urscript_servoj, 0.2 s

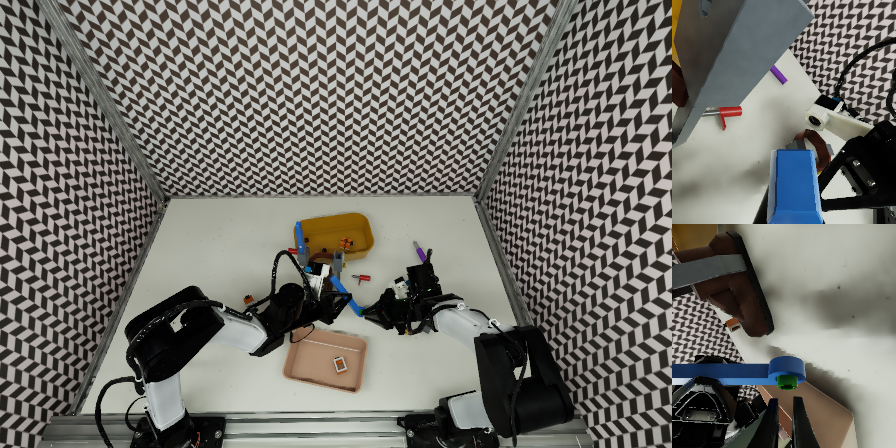R joints 10 81 33 -13 -45 52, 253 -133 72, 19 76 -62, -40 -52 -75, 7. L joints -49 109 40 53 10 -38, 291 -77 98, 48 -83 -28, -55 -53 65, 12. Camera -114 -56 892, 63 0 -77, -1 -100 -1
servoj([0.1791, 1.4110, 0.5750, -0.2205, -0.7817, 0.9147]) # right
rq_move(235) # right
servoj([-0.8513, 1.9001, 0.6928, 0.9268, 0.1825, -0.6713]) # left
rq_move(223) # left

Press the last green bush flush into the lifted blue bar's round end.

servoj([0.1774, 1.4152, 0.5819, -0.2225, -0.7829, 0.9090]) # right
rq_move(255) # left
